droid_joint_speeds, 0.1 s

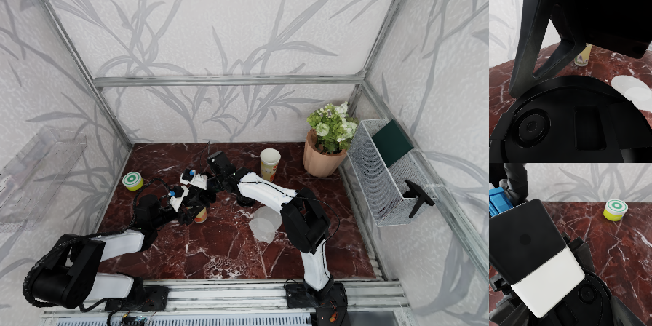R joints 43 113 89 -20 -37 -31, 309 126 188, 1 83 -55, 100 0 2, 74. L joints -14 80 19 42 34 11, 311 128 134, 62 -73 -27, -76 -65 1, 79. Camera -124 -66 894, 63 0 -77, -2 -100 -1

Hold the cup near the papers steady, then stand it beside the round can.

[-0.01, -0.04, 0.16, -0.19, -0.01, 0.00, 0.24, 0.00, 0.00, 0.00, 0.00, 0.00, 0.01, 0.18]
